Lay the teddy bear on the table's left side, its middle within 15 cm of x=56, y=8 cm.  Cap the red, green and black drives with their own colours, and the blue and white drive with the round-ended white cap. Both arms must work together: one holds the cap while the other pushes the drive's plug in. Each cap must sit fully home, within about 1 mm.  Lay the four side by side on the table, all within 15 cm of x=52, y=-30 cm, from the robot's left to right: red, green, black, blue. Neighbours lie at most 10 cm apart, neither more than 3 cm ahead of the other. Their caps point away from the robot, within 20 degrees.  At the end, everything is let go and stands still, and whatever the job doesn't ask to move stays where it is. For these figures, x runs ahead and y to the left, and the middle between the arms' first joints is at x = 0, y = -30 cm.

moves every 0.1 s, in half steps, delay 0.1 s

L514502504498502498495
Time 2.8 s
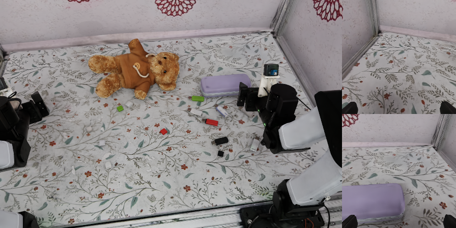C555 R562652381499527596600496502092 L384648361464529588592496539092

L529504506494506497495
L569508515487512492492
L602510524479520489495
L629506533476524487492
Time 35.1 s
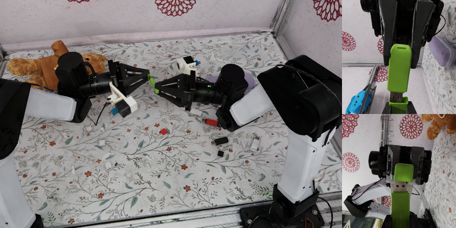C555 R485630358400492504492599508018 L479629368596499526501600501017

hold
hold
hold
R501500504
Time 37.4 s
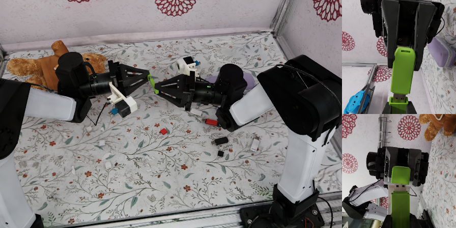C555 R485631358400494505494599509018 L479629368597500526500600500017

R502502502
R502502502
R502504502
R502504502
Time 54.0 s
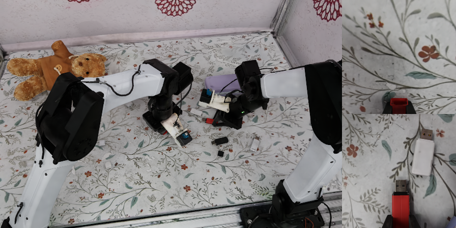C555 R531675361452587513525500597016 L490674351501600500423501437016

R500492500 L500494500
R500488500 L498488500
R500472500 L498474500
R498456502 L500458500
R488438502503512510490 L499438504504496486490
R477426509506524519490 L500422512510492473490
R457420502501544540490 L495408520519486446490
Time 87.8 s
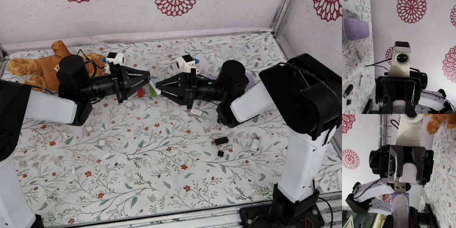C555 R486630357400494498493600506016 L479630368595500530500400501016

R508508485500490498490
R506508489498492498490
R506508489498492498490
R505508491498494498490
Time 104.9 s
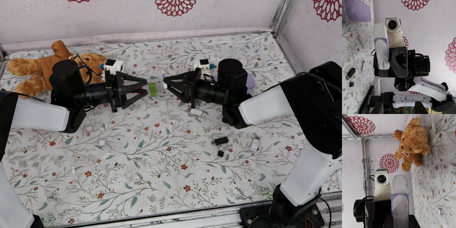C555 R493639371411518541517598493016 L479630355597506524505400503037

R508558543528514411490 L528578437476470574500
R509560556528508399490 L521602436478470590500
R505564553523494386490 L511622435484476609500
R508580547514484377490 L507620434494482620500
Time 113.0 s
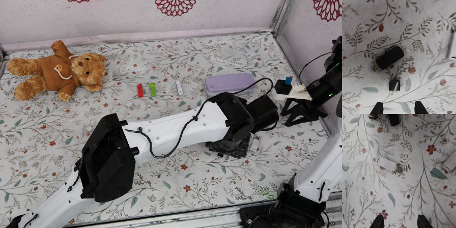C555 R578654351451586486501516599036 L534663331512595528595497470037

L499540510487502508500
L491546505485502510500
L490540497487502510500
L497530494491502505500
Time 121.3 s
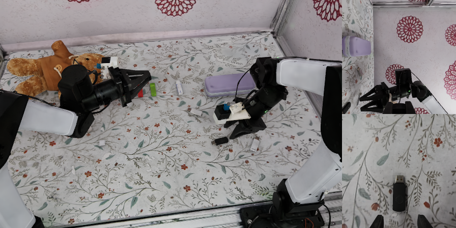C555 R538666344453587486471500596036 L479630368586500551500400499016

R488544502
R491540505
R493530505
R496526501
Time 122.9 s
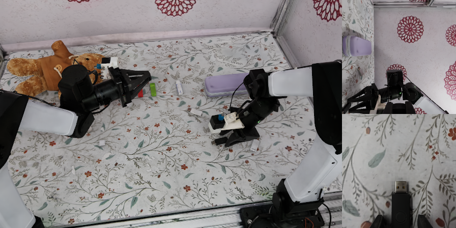C555 R537674344453587487472499596036 L479630368586500551501400500016

R498498500500500500463
R500498500500500500483
R500498500500500500483
R500498500500500500483
R500494500
R500488500
R500472502
R500458502500502500490
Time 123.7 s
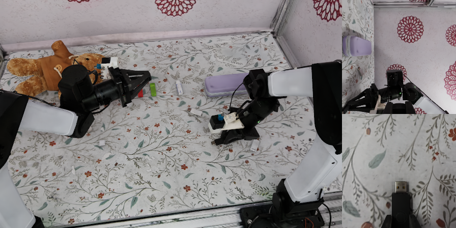C555 R537674344453587486472500596018 L479630368586501551501400500016

R489440507501514504490
R480430512503528506490
R464430511500552516490
R450432514497572526490
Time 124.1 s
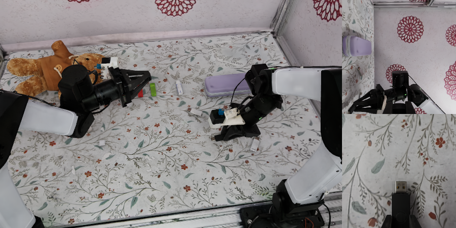C555 R534666345449586493483498598018 L479630368586501551501400500016

R438440514487586541490
R428440523481594552490
R423436536474592563490
R420428544468588570490
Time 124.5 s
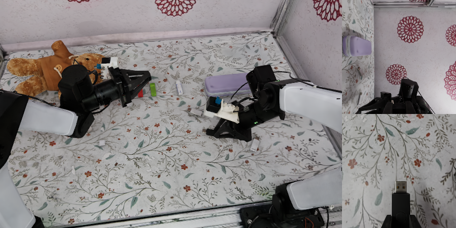C555 R526660342435575509524509597018 L479630368586501551501400500016

R417420550461576578490
R417416550459566583490
R417408548454552587490
R417402546452542588490
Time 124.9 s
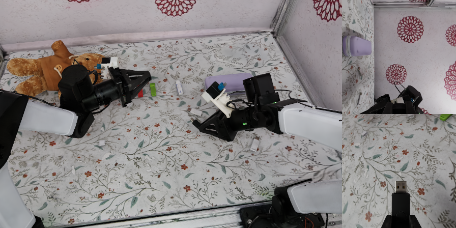C555 R515655344418554519547544576018 L479630368586501551501400500016

R415396545448526588490
R418394540444516585490
R421390536443502579490
R425384530446494576490
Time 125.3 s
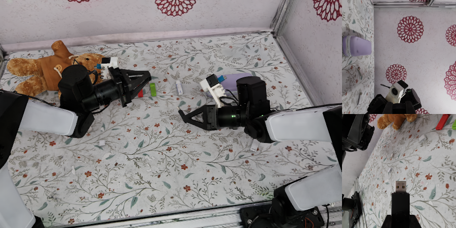C555 R503649348405528516532583545018 L479630368586501551501400500016

R432386527451486564490
R436382530460480557490
R446386529472480547490
R455400522479480540490
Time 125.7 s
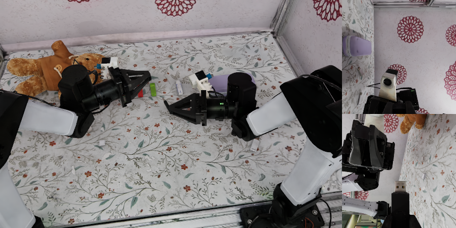C555 R493641352400507502508599515018 L479630368586501551501400500016

R465420518486484528490
R473434519491488523490
R481446520500494516490
R487456522506500513490
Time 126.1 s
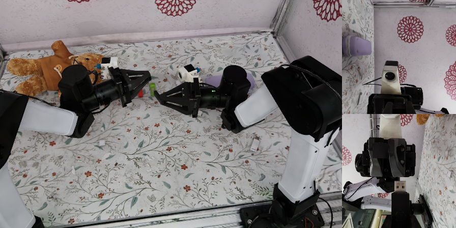C555 R488635353400498493498600501018 L479630368586501551501400500016

R491464519513502512490
R491470519515504510490
R494474517515504510490
R494472515517506510490
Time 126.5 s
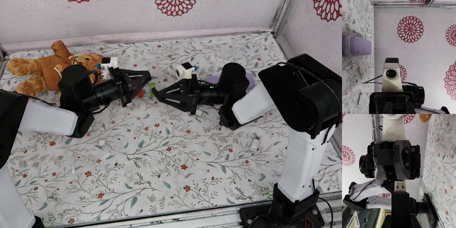C555 R488634354400497492497600499018 L479630368586501551501400500016

R496472516517506510490
R496472516517506510490
R496472516517506508490
R496476514515506508490
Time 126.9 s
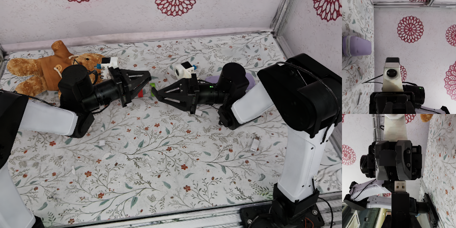C555 R487633355400496491496600501018 L479630368586501551501400500016

R499482510511506506490
R499488508507506505490
R499494506506504503490
R499496504
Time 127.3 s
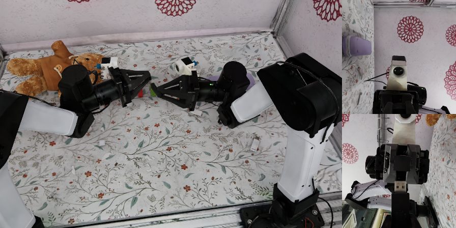C555 R487631356400494493493600506018 L479630368586501551501400500016

hold
hold
hold
hold
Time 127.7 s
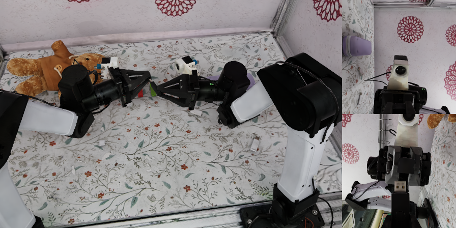C555 R487631356400493494493600507018 L479630368586501551501400500016

R499502504498502500490
R497502508498506500490
R496502512498508500490
R496502514498508500490
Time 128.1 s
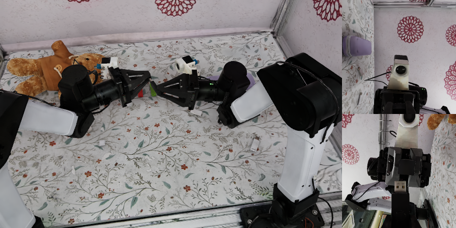C555 R487631357400493496493599508018 L479630368586501551501400500016

R496504514496510499490
R496504516496510499490
R497506510494508499490
R499506508494504499490
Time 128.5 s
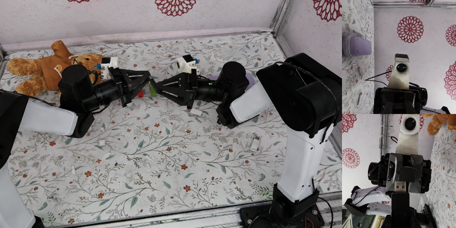C555 R486630358400492500492599508018 L479630368586501551501400500016

R499506506
R501506504
R501506504
R501506504
R501506504
R501506504
R501506504
R501504504
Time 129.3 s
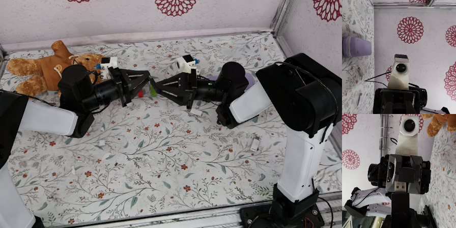C555 R486631358400492500492599507018 L478630369586501551501400500016

hold
hold
hold
hold
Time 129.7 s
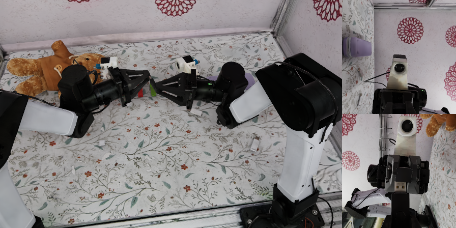C555 R486631359400493500493600506018 L478630369586501551501400500016

hold
R504500501502500498490
R506500503
R506500503
R504500501506500499490
R502502502506502499490
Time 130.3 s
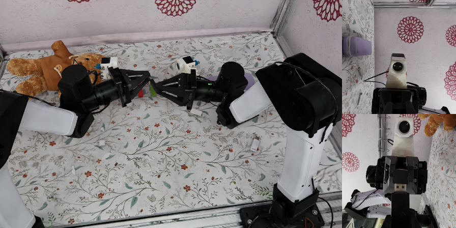C555 R486632359400493501493600504018 L478630369586501551501400500016

R502506502506502497490
R501508504506504497490
R501506504506502497490
R501504504 L500496500
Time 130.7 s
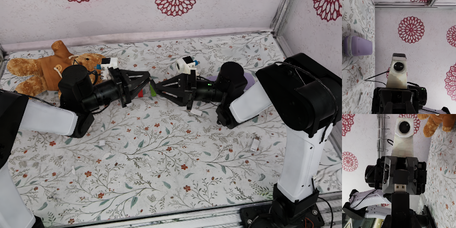C555 R486632359400494501494600506018 L478631369586501551501400501016

R501502504 L500494500
L500494500
L500494500
L500494500
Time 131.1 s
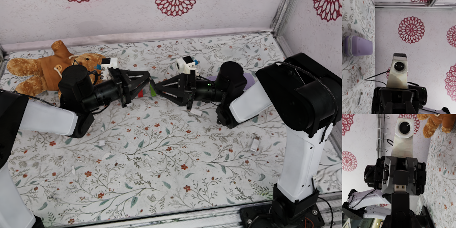C555 R486632359400495501495600508018 L478631369586501551501400501016

L498496500
L500496498
L500496498
L500496498
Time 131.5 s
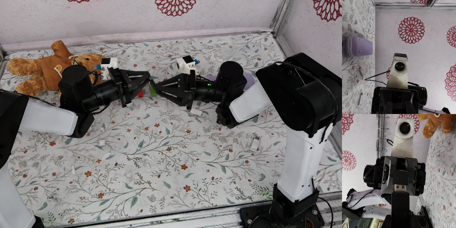C555 R486633359400495501495599509018 L478631369586501551501400501016

L500496498
L500496498
L500496498
R498498500496500497490 L498496500
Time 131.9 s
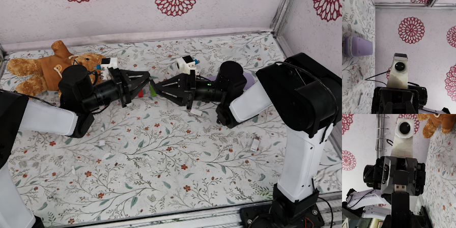C555 R486633359400495501495599509018 L478631369586501551501400501016

R494494497 L500496498
R490492497497498496490 L500496498
R486490496497496496490
R486492496
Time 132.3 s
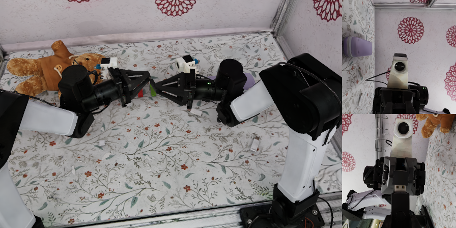C555 R486632359400497501497600506018 L478630369586500552501400500016

R489494494
R491496493
R491496493
R493496493502502500490
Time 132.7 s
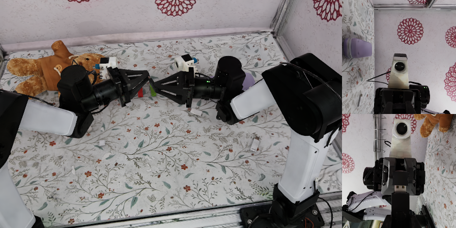C555 R485632360400498501498600505018 L478631369585500552501400500016

R495498495502506500490
R498500498502512500490
R502502500502516500490
R504504503500518502490
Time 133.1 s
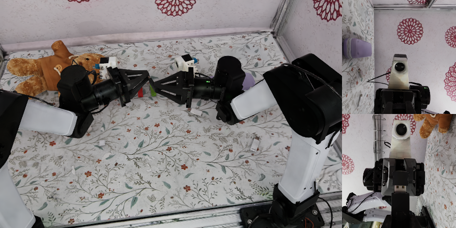C555 R485631359400499505499600505018 L478630369586500552501400500016

R506504503500518502490
R503504504498516500490
R503502504496516499490
R499500508496516499490
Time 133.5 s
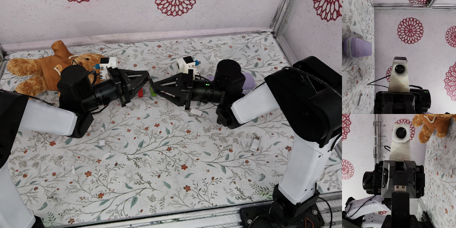C555 R485631359400499509499600504018 L478631369586500552501400500016

R496500512494518499490
R494500513494518499490
R494498517494520499490
R493498519496522499490 L503500496
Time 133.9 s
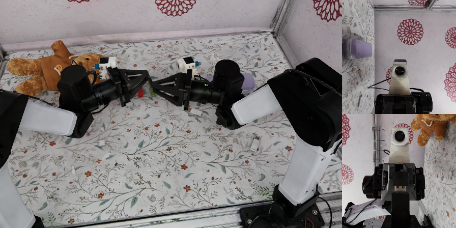C555 R484631360401500514501600502018 L477630369585500553501400500016

R493500521496526499490 L505500495
R497500522498518502490 L507500495
R503500523500512502490 L509500493498506500490
R505500521500504502490 L509500491500506500490
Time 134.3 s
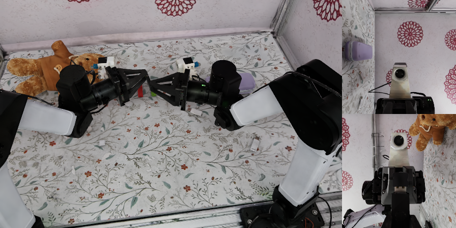C555 R482631360402501518501600500018 L476631370584501554501400500016

R503500521500500502490 L509500491500506500490
R503500521 L509498491500506500490
R501500520 L509498491
R502500518 L509498493
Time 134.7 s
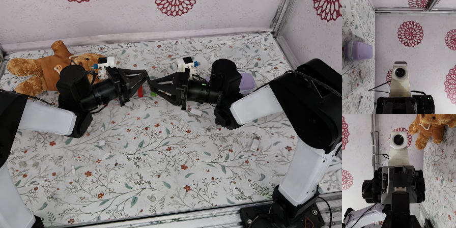C555 R483631360401502516502600500018 L476631370584501554501400500016

R502498518 L507498493
R502498518502506502490 L507498493
R502498518502506502490 L507498495
R502498518502506502490 L507496495
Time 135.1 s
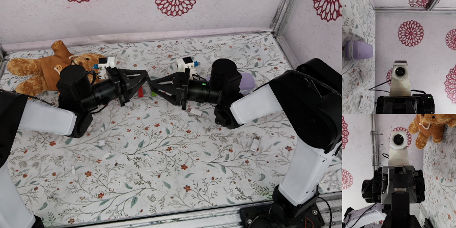C555 R483631361401502515502600500018 L477631370584501553501400501016

R500496518502506502490 L507496495
R502496516502506502490 L507494495
R502494516502508502490 L507494495
R502496516502508502490 L507494495
R502496516502508502490 L507494495
R500496516502508502490 L507494495
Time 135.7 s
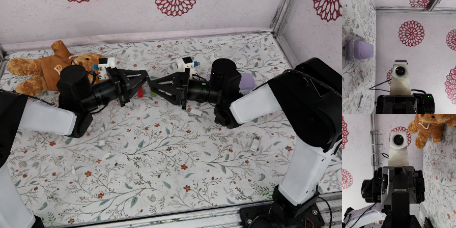C555 R483632361401502515502600499018 L477631370585501553501400501016

R500496514502506502490 L505494495
R502496514502506502490 L505496495
R502496512502506502490 L505496495
R502496512502506500490 L505496495
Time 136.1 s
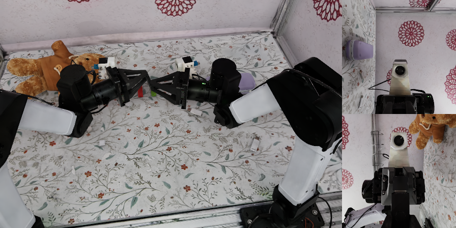C555 R483631361401501515501600500018 L477631370585501553501400501016

R503496510502506500490 L505496493
R503496510502506500490 L505496495
R503498510502506500490 L505498495
R501498510502506500490 L505498495
R501498508500506500490 L503498496
R501498508 L503498496
R501498508 L503498496
R501498508 L503498496
R501498508 L503498496
R501498508 L503498496
R501500508 L503498496
R501500508 L503498496
R501500508 L503498496
R501498508 L503498496
R501500504 L503498496500502500523
R504500503 L503500496500502500522
R504500499 L503498496500502500518
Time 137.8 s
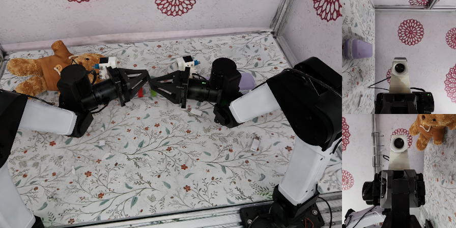C555 R484631365403501522501600499018 L481630365590501544501400500036

R500498472502492500490 L472502529500482500500
R498498457502482500490 L447504549498470500500
R501498450502478500490 L446504545498470500500
R511500447502478498490 L442506529498472500500
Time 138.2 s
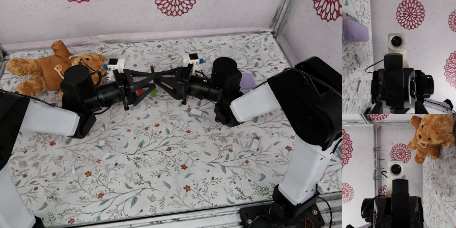C555 R485631368404501529501600499018 L481629364591500541500400499037

R521504444502480498490 L438508512496474499500
R522520456504490486490 L410514496496466499500
R514530470505500474490 L387514487494458499500
R503546492511512451490 L364512478496448499500
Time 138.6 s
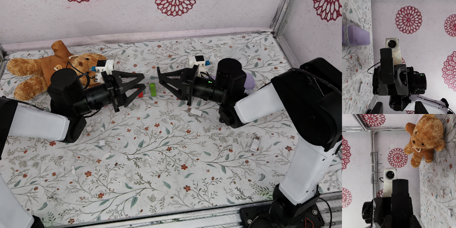C555 R489634370407507535506600497018 L471629360588500547500400499037

R498566512511520431490 L352506476496440499500
R494580527512518411490 L367506484498444500500
R492588531510512396490 L386510495496448499500
R498598530508502382490 L420520512494458499500
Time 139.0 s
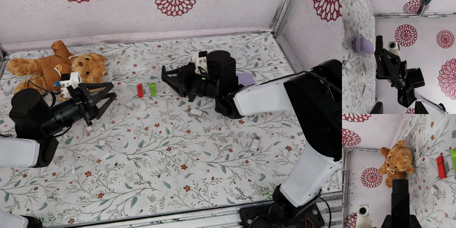C555 R490641381424536554542591499018 L454627352578498562500400496037

R505616525501494371490 L443526519490466499500
R512632514493484370490 L459526523490472499500
R518632502488476373490 L463524523490474499500
R521616491484472389490 L465522524490474499500
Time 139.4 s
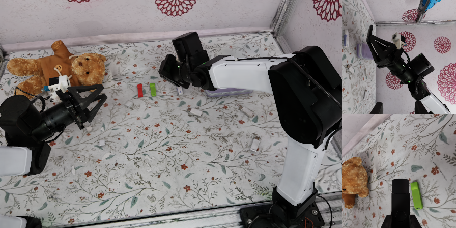C555 R489653393460570560587550499018 L451627351576498565500400496037

R516598486485468403490 L467522524492474499500
R511582477484470425490 L467522524492474499500
R503572474482470441490 L466524526490474499500
R496562467483476463490 L471520524492478499500
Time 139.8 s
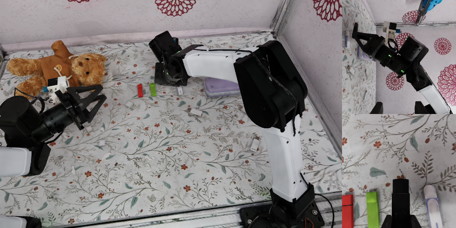C555 R493665397491583556600507505018 L449628351574498567500400497037

R488556466485480480490 L475514521494482499500
R481548461487482494490 L484514516494486499500
R472542464488484502490 L490514511494490499500
R469538464487484506490 L495510507494494499500
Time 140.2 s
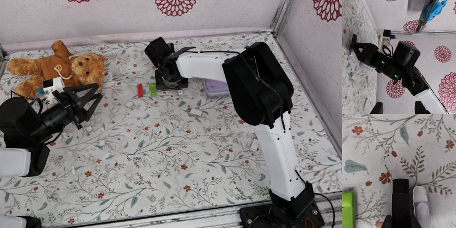C555 R495669397500584554600495508018 L447629353569499573500400498037

R469538464487486508490 L499506504
R469536462487486508490
R469534462487486508490
R469532462487486508490 L504498499
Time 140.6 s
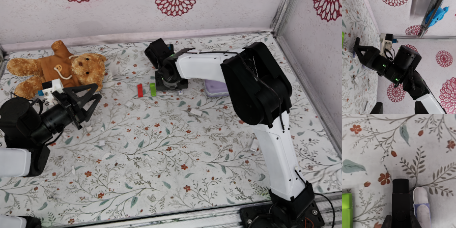C555 R495670398500584555600495508018 L446630354567501574500400501037

R469532462487486508490 L504498499
R469532462485486508490 L502496498
R470528464487486508490 L502496498
R473518474489490511490
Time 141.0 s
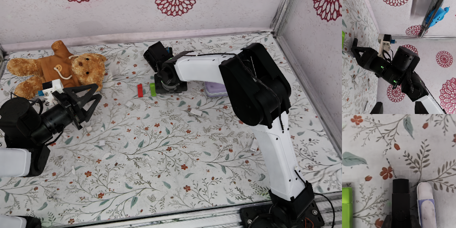C555 R493673395499585553599495511018 L446630354567501574500400501037

R482510484491492509490
R487500494495496507490
R492498497495498505490
R496498497
